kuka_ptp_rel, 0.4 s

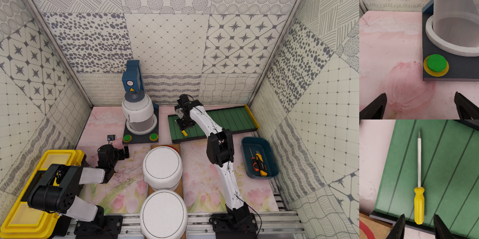R joints 23 138 131 -68 -1 -6, 484 -91 85, 21 13 -97, 48 -88 -1, 40. L joints -7 89 21 40 -10 -4, 370 288 57, 87 6 -49, 7 -100 0, 92. Camera -110 -44 889, 63 -2 -77, -2 -100 1

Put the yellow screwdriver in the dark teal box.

R: PTP_REL {A1 0.11, A2 -0.33, A3 -7.16, A4 6.84, A5 0.33, A6 0.02}
R: GRIP(40.0)
